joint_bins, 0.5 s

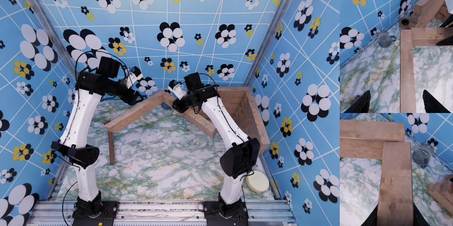R joints 23 105 113 -58 -15 -19, 425 -83 290, 47 47 -75, 72 -70 1, 35. L joints -19 115 149 -84 17 20, 414 110 370, 48 -46 -75, -70 -71 -1, 74. Camera -118 -59 882, 64 1 -77, 1 -100 -1

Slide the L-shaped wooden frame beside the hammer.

128 128 128 128 128 129 0 128 124 121 132 127 127 201
